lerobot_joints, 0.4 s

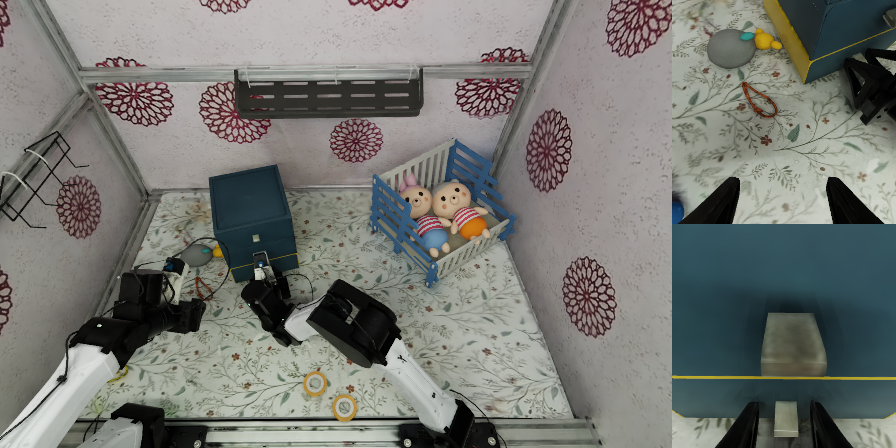R joints 56 136 77 35 39 16, 402 117 42, 92 25 -31, 27 -96 1, 37. L joints -9 51 36 -37 0 0, 255 265 133, 63 -9 -77, -16 -99 -1, 64. Camera -139 -80 884, 64 0 -76, -1 -100 -1
{"right_j1.pos": 56.5, "right_j2.pos": 135.9, "right_j3.pos": 76.6, "right_j4.pos": 35.3, "right_j5.pos": 39.2, "right_j6.pos": 15.9, "right_grip.pos": 40, "left_j1.pos": -8.9, "left_j2.pos": 50.9, "left_j3.pos": 36.1, "left_j4.pos": -36.8, "left_j5.pos": -0.5, "left_j6.pos": 0.1, "left_grip.pos": 68}

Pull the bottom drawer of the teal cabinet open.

{"right_j1.pos": 56.6, "right_j2.pos": 135.6, "right_j3.pos": 76.1, "right_j4.pos": 34.9, "right_j5.pos": 39.4, "right_j6.pos": 15.8, "right_grip.pos": 39, "left_j1.pos": -8.9, "left_j2.pos": 50.9, "left_j3.pos": 36.1, "left_j4.pos": -36.8, "left_j5.pos": -0.5, "left_j6.pos": 0.1, "left_grip.pos": 67}
